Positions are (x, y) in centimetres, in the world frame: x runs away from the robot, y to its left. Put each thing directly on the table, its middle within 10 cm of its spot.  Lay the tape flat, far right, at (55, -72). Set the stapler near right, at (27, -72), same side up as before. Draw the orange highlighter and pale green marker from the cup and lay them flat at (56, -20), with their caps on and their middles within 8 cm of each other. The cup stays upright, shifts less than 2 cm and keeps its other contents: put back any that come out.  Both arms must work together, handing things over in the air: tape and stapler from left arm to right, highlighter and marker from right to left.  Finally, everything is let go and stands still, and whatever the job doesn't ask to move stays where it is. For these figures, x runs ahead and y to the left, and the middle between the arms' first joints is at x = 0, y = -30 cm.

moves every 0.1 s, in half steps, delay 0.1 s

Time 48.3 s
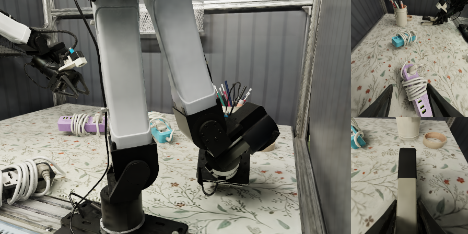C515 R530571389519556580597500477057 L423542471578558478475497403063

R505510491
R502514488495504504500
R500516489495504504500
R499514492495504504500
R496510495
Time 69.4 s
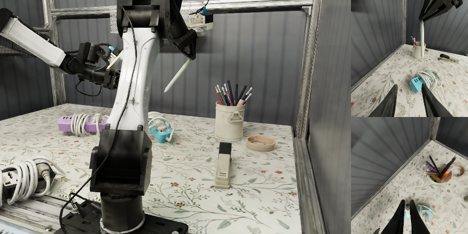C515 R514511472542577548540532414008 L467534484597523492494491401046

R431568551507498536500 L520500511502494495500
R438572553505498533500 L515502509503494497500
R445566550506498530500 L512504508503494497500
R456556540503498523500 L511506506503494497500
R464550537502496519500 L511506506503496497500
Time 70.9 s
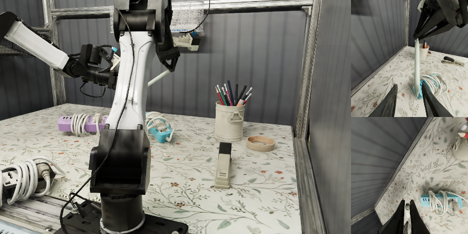C515 R499520481521581555528549418008 L470534485598521495497492400045

R486534517497496503500
R486534517497494503500
R488532514494496502500
R493526509494496502500
R498512505
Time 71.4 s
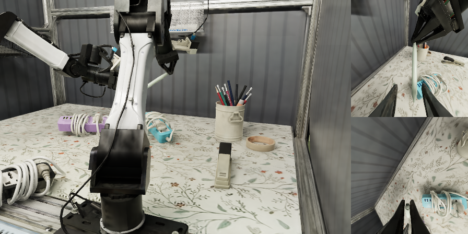C515 R497526483519582554528548417008 L470534485598521495497492400045

R500492500
R501478497
R501482497
R502488495
R502490495
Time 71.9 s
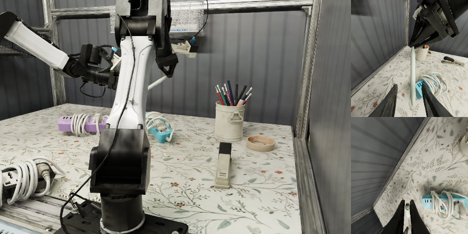C515 R497526484518582554528548417008 L470534485598521495497492400045

R503492497
R501492497
R502492499
R502494499
R502494499
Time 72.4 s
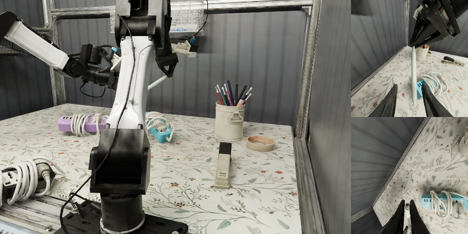C515 R497526483518583554529548417008 L470535485598521495497491400045

R502494499
R502494499
R502494499
R502494499
R502494499
R502494499
R502494499
R502494499 L511496489494498502500
R500496500 L522494480490496507500
R500496500 L547500478493500503500
L567500484497504499500
L562506497503502497500
L544530505500500500500
L518540507495496504495
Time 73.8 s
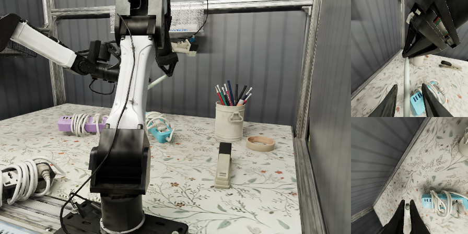C515 R497525483518582554529548417008 L480532480598519490492491401045

L507530512495496504494
L503518512
L503512512
L502514510
L502516510
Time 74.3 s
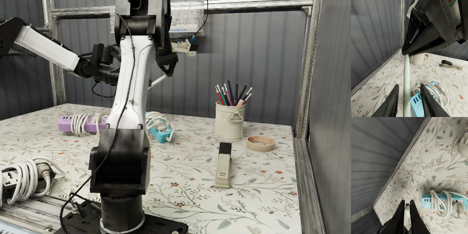C515 R497525483518582554529548417008 L481534481598520490492490401040

L501516508499496503490
L501512506499496503490
L502506504501498502495
hold
hold
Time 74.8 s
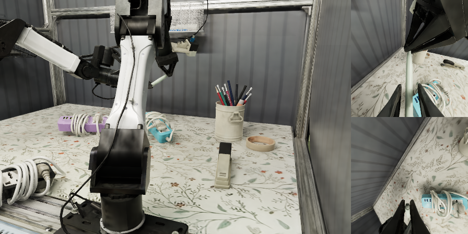C515 R497525483518582554529548417008 L481536482597521492494489401031

hold
L500500500500500500488
L500500500500500500488
L500500500500500500493
hold
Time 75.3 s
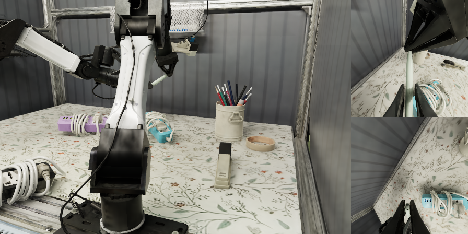C515 R497525483518582554529548417008 L481536482597521492494489401019

hold
hold
L500500500500500500481
L500500500500500500481
L500500500500500500489
L500500500500500500489
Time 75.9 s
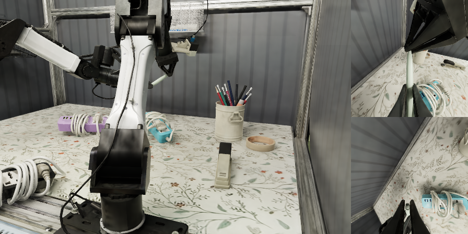C515 R497525483518582554529548417008 L481536482597521492494489401011

L500500500500500500489
R500502500500500500524
R500500500500500500524
R499500498500500500514
hold
hold
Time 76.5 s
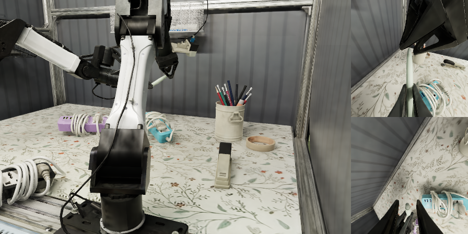C515 R497525483518582554529548417031 L481536482597521492494489401011

hold
hold
hold
R498486490 L481510502
R496474480504500498500 L460522504503500501490
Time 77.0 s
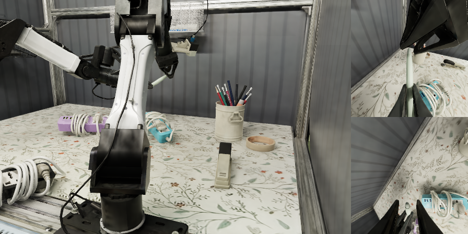C515 R497525483518582554529548417031 L481536482597521492494489401011

R504472470507496495496 L440532517504500509490
R513474464511494489495 L425524534509500516490
R519478472514492487500 L426492545514500513490
R526484480518490481500 L424486546518502516490
R539492483519490479500 L427480538519504518490
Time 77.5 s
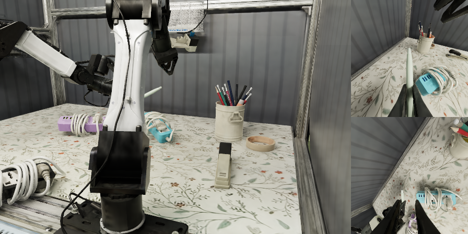C515 R497521474520579558534550420027 L469549489594533496500488401011

R544498486519492479500 L435472530519506518490
R546492487520490476500 L434468533519506518490
R547488488524490475500 L430468539519504520490
R543486488522488475500 L430470539519502520490
R545486487522488475500 L427478542518502523490
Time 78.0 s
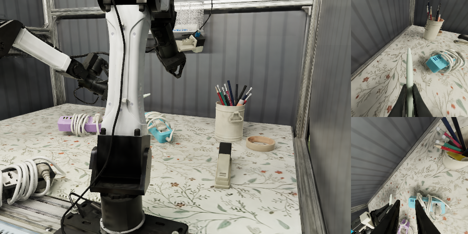C515 R504523466526572565543551426027 L457553499588547499501495400011

R545484487524488475500 L425486543517502525490
R540488487521488478500 L430490539515502524490
R541488485522486475500 L427512538512502528490
R543488484524484475500 L425538534506500530490
R535490489521484478500 L439546524503502527490
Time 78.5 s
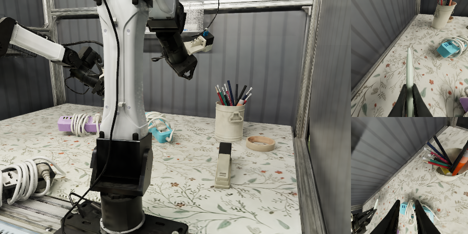C515 R513524458532561573554552433027 L445550509581558506503507400011

R538488488522484475500 L447566514498502525490
R543488488525480472500 L457578507492502523490
R553496477526480469500 L470586500490504517490
R560496477527478467500 L480590498487504514490
R560494483531476465500 L484580494488502512490
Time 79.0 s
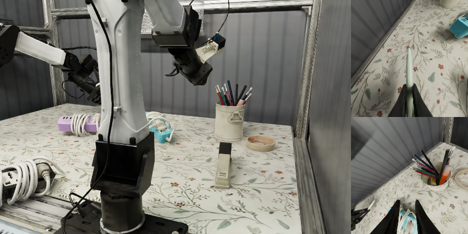C515 R524527449536549579564549441027 L438565513574568505502505400011

R557492486533474464500 L489566494489502509490
R559492490532472462500 L491542493492502506490
R562494493534472462500 L494524496494502502490
R560502498530472463500 L494512496
R556520500524472466500 L494504496
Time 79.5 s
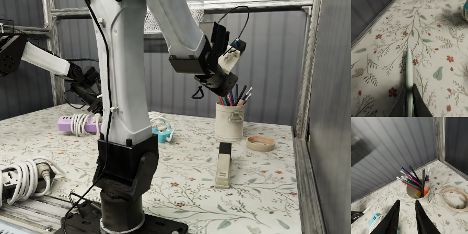C515 R540529442537528588577544453027 L438574512571571502502501400011

R541524511519474472500 L494504496497502499515
R528520520515478478500 L494504496497502499515
R517520530509480485500 L493504494497502499513
R515522535505484491500 L495504493
R518520536502488495500 L496480495499502498500
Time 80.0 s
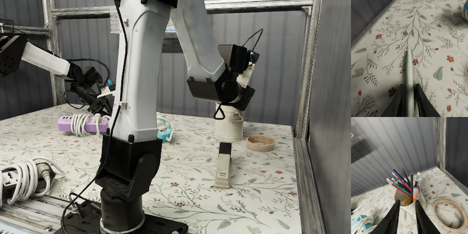C515 R547535443532520592584539462027 L438574513571571502502501400025

R519520533501492497500 L495458493503502497500
R512516523501492497500 L497434493507502495500
R507516517502494499500 L497414493509502492500
R504514514502494499500 L498400496511500491500
R505512511500494500500 L502394499513500490500
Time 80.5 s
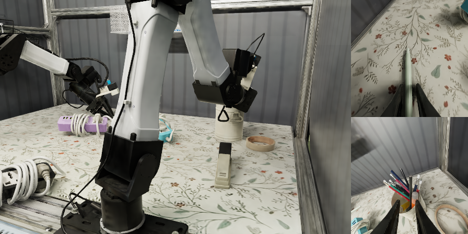C515 R549536446532519593585539463027 L437571512571570502501502400025

R503514512500494500500 L503406501511500491500
R503516512500494500500 L502422499509500492500
R504514509 L500434496508500492500
R502508506 L500436496506502493500
L500432496508500492500
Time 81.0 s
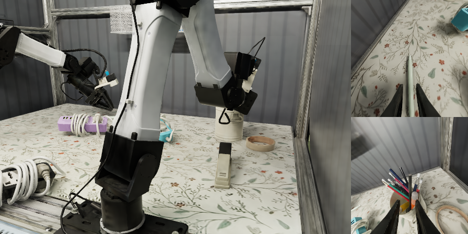C515 R549539447530520593585539465027 L437564512572569505501505400025

R501494502 L501426497508500492500
L501422497509500492500
L501422497509500492500
L501432497508502492500
L500442496506502493500
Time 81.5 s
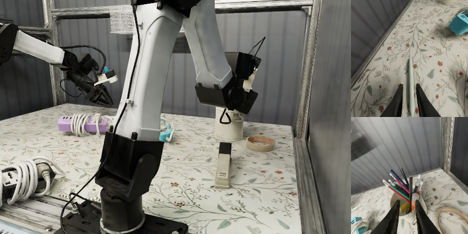C515 R549538447529518594586538466027 L437559513573568507502508400025

L500450496505500496500
L500450496505500496500
L500450496505500496500
L500450496504500494500
L500454496505500496500
L500468496
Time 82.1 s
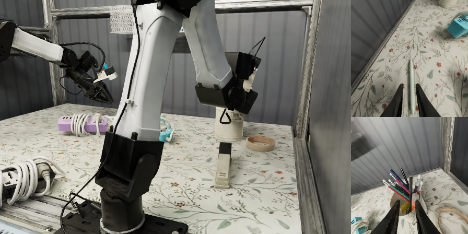C515 R549538447529518594586538466027 L437554513574566508502510401025

L500490496
L499510494
L499518494
L500516496
L502510499
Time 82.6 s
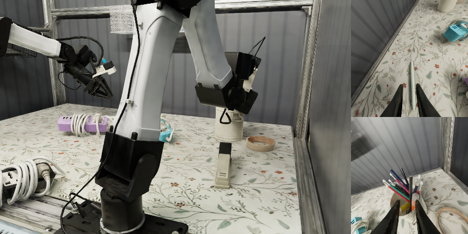C515 R549538447529518594586538466027 L437552512575566509502511401025

L502510499
L502508499
L502508499
L502508499
L502508499
L502508499
L503508501
L502508499
L501508502
L501508502
L501508502
L501506502
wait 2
L501496502
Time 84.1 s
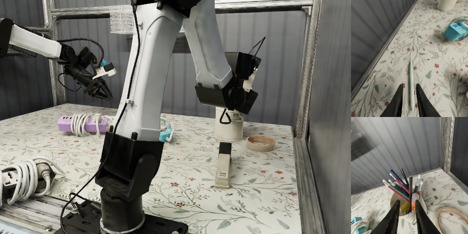C515 R549538447529518594586538466027 L437553512575566508502510400025

L501494502
R505508502 L501496502
R509512507498500501500 L501496502
R515516511 L501496502
R521510513 L501496502
R521506513500502500500 L501496502
R514500507 L501496502
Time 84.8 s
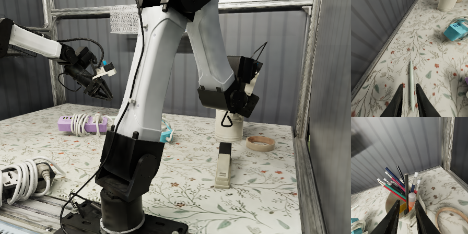C515 R551541449529521593585539465027 L437553512575566508502510401025

R510498509 L501496502
R514498512
R514498512
R512500512
R510500509
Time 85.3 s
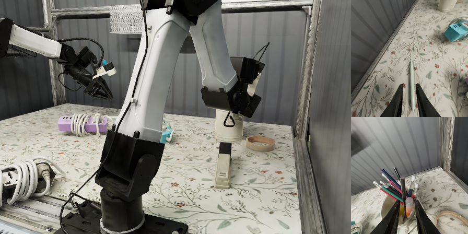C515 R553542451529520593585539465027 L437553512575566508502510401025

R509498507
R507498506
R503498503
R503498503
R503498503
R503498503502500499495
R503498503502500499495
